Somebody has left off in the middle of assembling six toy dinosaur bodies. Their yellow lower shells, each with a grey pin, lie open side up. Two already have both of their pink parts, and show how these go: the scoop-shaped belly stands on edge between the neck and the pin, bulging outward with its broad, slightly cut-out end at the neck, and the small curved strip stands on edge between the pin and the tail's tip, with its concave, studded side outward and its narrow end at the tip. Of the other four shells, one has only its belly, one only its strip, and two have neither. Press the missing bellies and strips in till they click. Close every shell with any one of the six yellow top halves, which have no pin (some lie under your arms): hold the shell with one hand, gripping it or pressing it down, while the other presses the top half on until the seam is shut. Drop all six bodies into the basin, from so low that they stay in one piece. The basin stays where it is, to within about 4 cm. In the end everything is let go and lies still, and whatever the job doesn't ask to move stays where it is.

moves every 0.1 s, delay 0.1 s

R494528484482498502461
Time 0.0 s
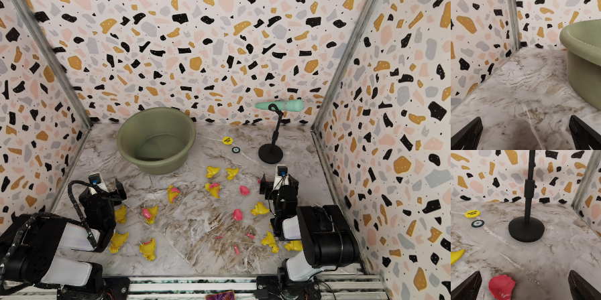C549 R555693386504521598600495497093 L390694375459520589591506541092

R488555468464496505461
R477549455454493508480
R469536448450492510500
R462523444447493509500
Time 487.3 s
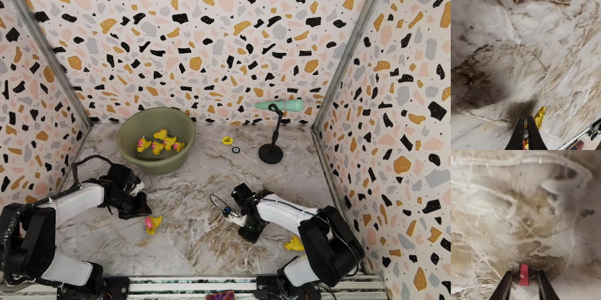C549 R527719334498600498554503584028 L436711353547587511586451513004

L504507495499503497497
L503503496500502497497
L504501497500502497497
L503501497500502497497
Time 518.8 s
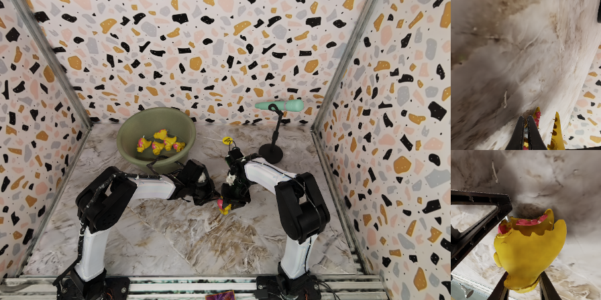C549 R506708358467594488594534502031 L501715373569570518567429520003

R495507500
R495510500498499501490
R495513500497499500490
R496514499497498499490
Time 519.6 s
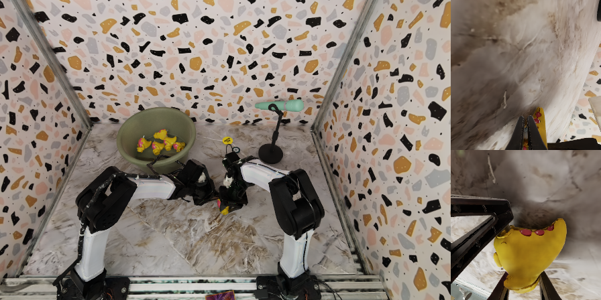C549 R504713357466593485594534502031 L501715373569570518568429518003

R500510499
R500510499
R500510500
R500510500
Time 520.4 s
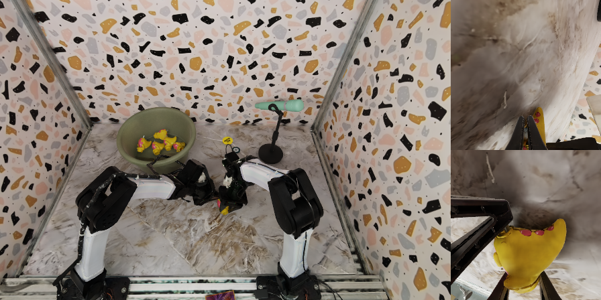C549 R503713357467593484594534502031 L501715374569570518568429519003

R500510500
R500510499
R500510499
R500510500
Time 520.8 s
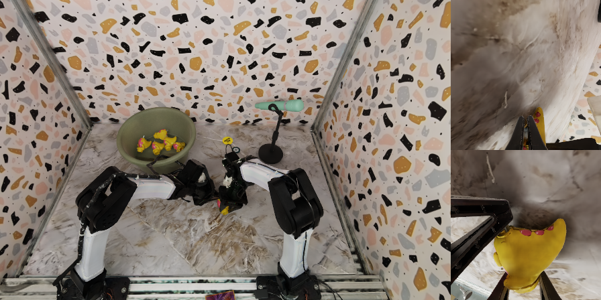C549 R504713357467593484594534502031 L500715373569570518567429520003

R500510500499499499514
R500510499499499499511
R500510499499499499510
R500505500 L500499500503503500498
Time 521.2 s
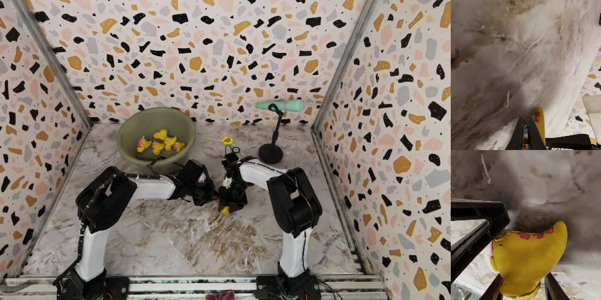C549 R504715357467593483594533502042 L500715373568571518566429525003

L501499500504504500498
L501499500504504500498
R504495496499500499500 L500499500504503500498
R508491490497499498500 L500499500503502500498
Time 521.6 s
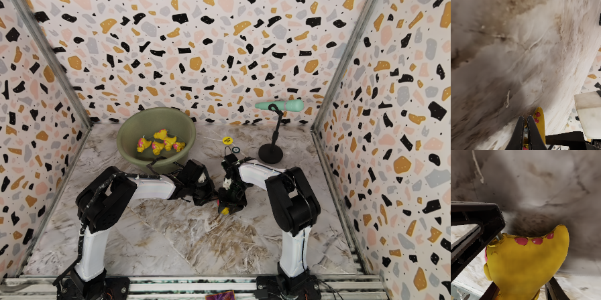C549 R503716357468593482594533502042 L500715373568571518567429523003

R513479484496499498500 L498498498501502501498
R517467478495499497500 L497497496499501502498
R516447482498499499500 L495489495
R515432486500500500500 L494482494498500503498
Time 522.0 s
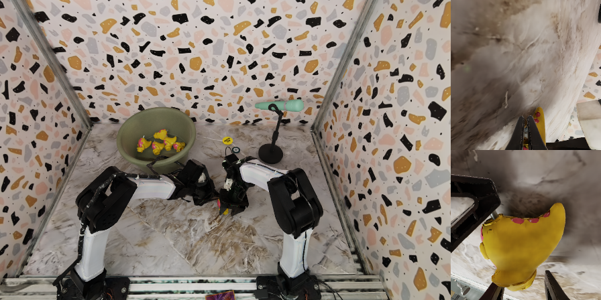C549 R505712353469593479595532502042 L500715373569570518567429521003

R510434496504500501508 L486466488499501504498
R508442500504501502508 L481451485500501505498
R508465497502501500505 L474429482503501503498
R508482496 L468415481506502501498
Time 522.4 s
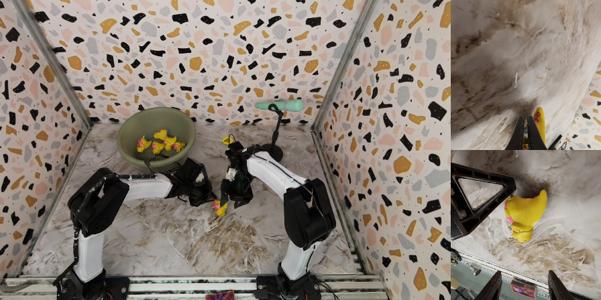C549 R506695353467593483594534504049 L497713370564575515572434522003

R508490496 L462409481507502501498
R507491498 L458412480507503502498
R506491500 L456415483508504504498
R505491500 L455414487510506504498
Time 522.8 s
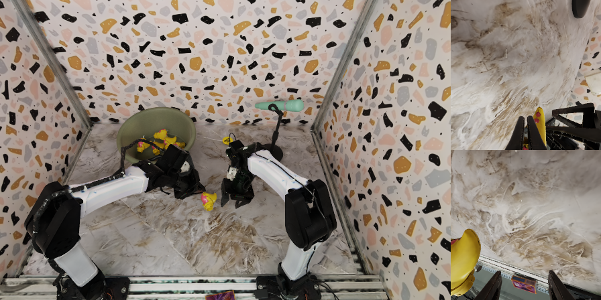C549 R507693352468593481594533503049 L485686364562576519574435516003

R504491501 L451415498514506505498
R503493501 L448418506517507505498
R502496502 L446432523520507507498
R501499502 L446444537522507509498
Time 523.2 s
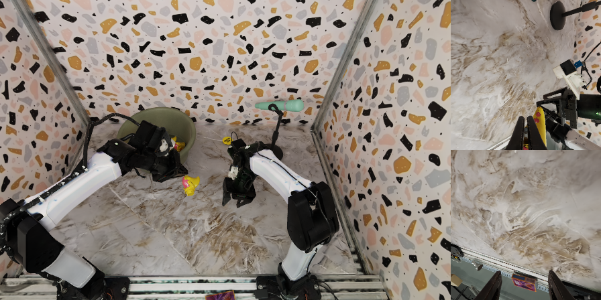C549 R508691351468593483594533502049 L470662368559575528578437504003

L451467551521507511498
L457488563519507513498
L462509567516508515498
L466515569515508515498
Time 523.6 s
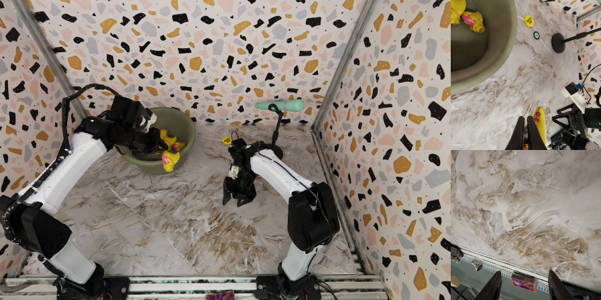C549 R508690352468593483594533503049 L453655386552576540584447491003

L469513571516508514498
L471509573517508514498
L473505579519507512498
L475503583522505510498
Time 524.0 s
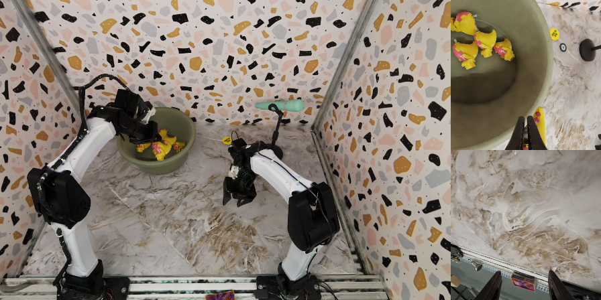C549 R508690352468593483594533503049 L442667409542581542591462482003

L482514571520504507498
L489525557517502505498
L498538535512502502498
L503549522509501500498
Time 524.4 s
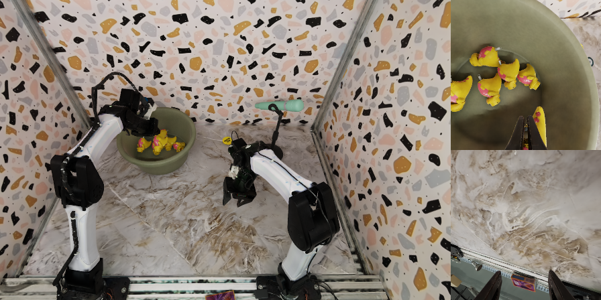C549 R508690352468593483594533503049 L436680427536580549593473476003

L503548514506500499498
L504538515507500498498
L505520518509500498498
L505510516509500498498
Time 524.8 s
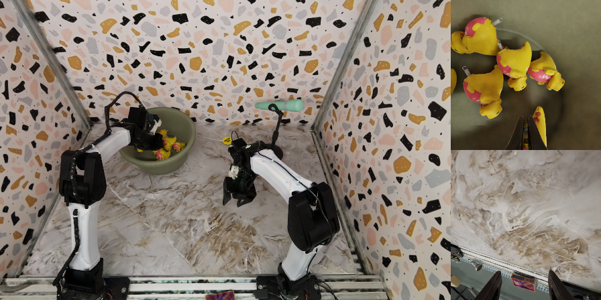C549 R508690352468593483594533503049 L436702427535582545593474476003

L505500514508499498498
L505496511507499498498
L504493510506500498498
L504491509505500497498
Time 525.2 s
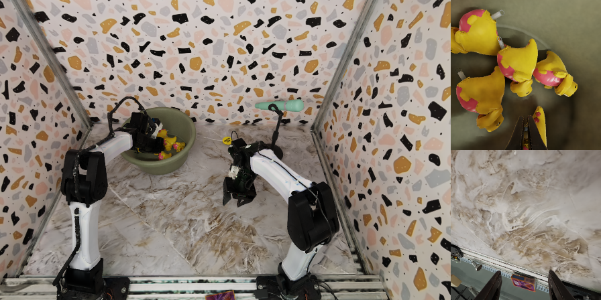C549 R508690352468593483594533503049 L436706428535581547593475475003

L505490508505500497498
L505490508505500497498
L505489508505500497498
L505490507504500497498
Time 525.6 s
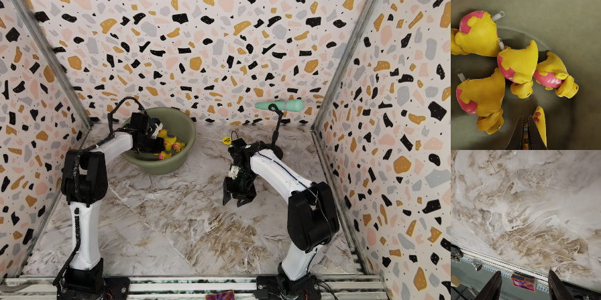C549 R508690352468593483594533503049 L436707429535581548593475475003

L505491506503500498498
L504492504502500498498
L503493503
L503493503
